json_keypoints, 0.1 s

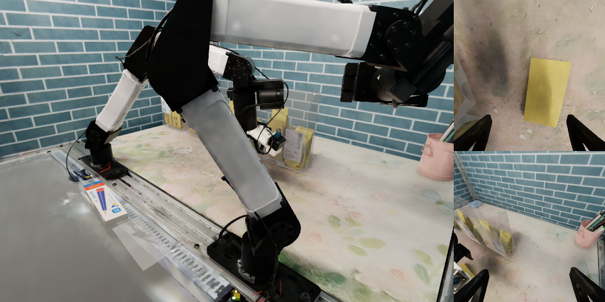R 288 -349 288, 83 48 -27, 49 -87 -2, 90. L 257 -75 72, 17 -1 -99, -98 4 -17, 85. Camera -292 -502 377, 67 63 -39, 68 -73 0
{"right": {"points": [188.0, -406.2, 320.3, 260.9, -300.8, 288.5, 315.4, -396.6, 286.8]}, "left": {"points": [237.2, -74.1, 189.8, 205.5, -72.9, 62.7, 309.3, -77.2, 80.4]}}

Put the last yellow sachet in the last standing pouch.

{"right": {"points": [188.0, -406.2, 320.2, 260.9, -300.7, 288.4, 315.4, -396.6, 286.7]}, "left": {"points": [234.7, -75.9, 173.2, 190.6, -60.0, 50.8, 295.1, -75.3, 56.8]}}
